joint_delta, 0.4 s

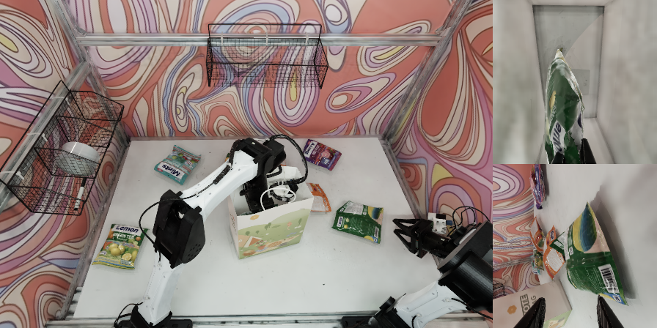R joints -53 94 44 -36 -62 5, 269 -419 88, 73 50 -48, -39 -27 -88, 40. L joints -41 124 119 -86 8 34, 293 12 149, -11 -10 -99, -96 -25 13, 10. Camera -124 60 880, 64 -1 -77, -2 -100 0

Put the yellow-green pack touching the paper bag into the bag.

R500500500500500500499 L500500506500500500499
